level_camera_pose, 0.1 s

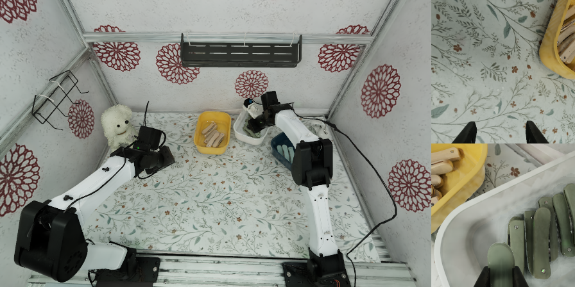R 159 706 682, -35 81 47, 80 0 60, 21. L -196 656 454, 15 83 54, 89 -35 30, 46. Camera 792, -1 77 63, 100 1 0
R540676421465581547580500560021 L451664363515583554589465530046

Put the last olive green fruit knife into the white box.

R540675425461577550579500562000 L451664363515583554589464530046
